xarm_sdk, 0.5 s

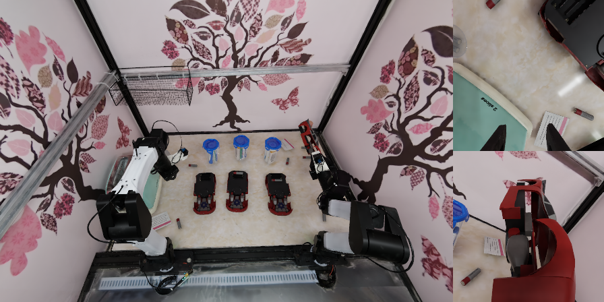R 358 -360 201, 100 -3 -2, -2 -87 49, 36. L 310 304 181, 18 0 -98, -70 -70 -13, 39. Camera -150 49 860, 65 0 -76, -3 -100 -3
right.set_servo_cartesian([358.3, -360.0, 200.5, 92.0, -60.6, 86.5])
right.set_gripper_position(334)
left.set_servo_cartesian([309.7, 303.8, 181.3, -172.7, -7.3, -45.9])
left.set_gripper_position(364)

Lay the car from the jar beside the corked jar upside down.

right.set_servo_cartesian([307.6, -404.5, 132.8, 233.3, -67.3, -52.9])
right.set_gripper_position(0)
left.set_servo_cartesian([309.5, 303.6, 181.4, -172.8, -7.4, -45.9])
left.set_gripper_position(359)
